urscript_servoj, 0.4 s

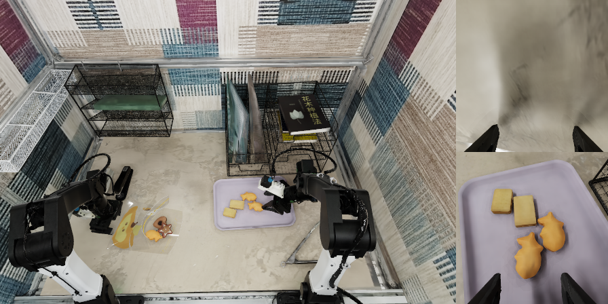R joints -3 101 55 -32 -46 -73, 331 -204 65, 18 71 -68, 97 -26 -1, 57. L joints 12 99 55 -46 -2 -70, 275 368 21, 0 3 -100, 99 -13 -1, 70. Camera -123 -68 909, 63 0 -77, -2 -100 -2
servoj([-0.0493, 1.7556, 0.9669, -0.5646, -0.8070, -1.2793]) # right
rq_move(97) # right
servoj([0.2155, 1.7226, 0.9648, -0.7942, -0.0290, -1.2289]) # left
rq_move(63) # left

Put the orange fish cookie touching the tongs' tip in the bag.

servoj([-0.0427, 1.7642, 0.9389, -0.5067, -0.8206, -1.2556]) # right
rq_move(99) # right
rq_move(62) # left
